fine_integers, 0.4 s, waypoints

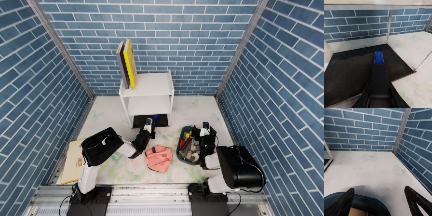R 349 -336 115, 96 -20 -19, -18 -98 13, 93. L 397 6 63, 93 -26 -26, -27 -96 -1, 27. Camera -56 -58 802, 64 -1 -77, -1 -100 1
34909,-33625,11483,22755,-840,18437,9260,39742,558,6297,23516,-3391,18019,2750

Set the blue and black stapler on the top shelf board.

34920,-33624,11511,22747,-846,18450,9260,35621,2149,9311,23940,-2699,18180,0
